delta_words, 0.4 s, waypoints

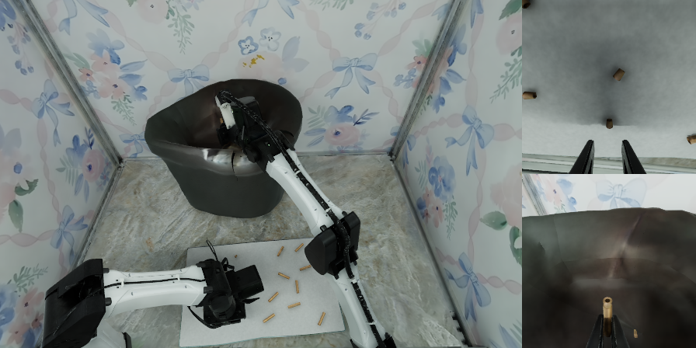R -127 534 652, -52 38 77, 83 1 56, 6. L -124 838 227, 0 100 0, 99 0 15, 25. Camera 876, -3 75 66, 100 4 0

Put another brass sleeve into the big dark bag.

R left 3 up 2 away 5 tipaway 1 tipleft 1 close 6 L open 1
